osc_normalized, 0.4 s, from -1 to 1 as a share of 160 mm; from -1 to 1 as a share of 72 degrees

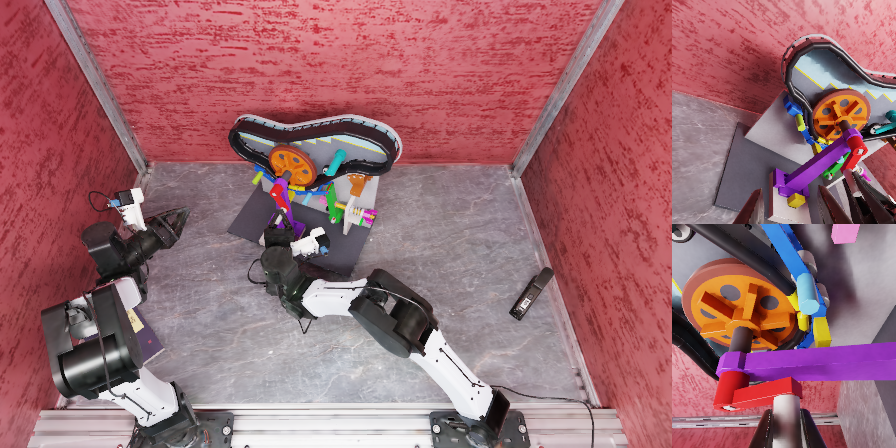R 445 127 155, 100 6 1, 1 4 -100, 16. L 419 346 202, 84 -54 -9, -36 -67 65, 35. Camera -132 21 962, 57 -3 -82, -1 -100 3

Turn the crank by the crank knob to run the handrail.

[0.038, 0.099, 0.072, 0.018, -0.012, 0.002, 0.74, 0.000, 0.000, 0.000, 0.000, 0.000, 0.000, 0.25]
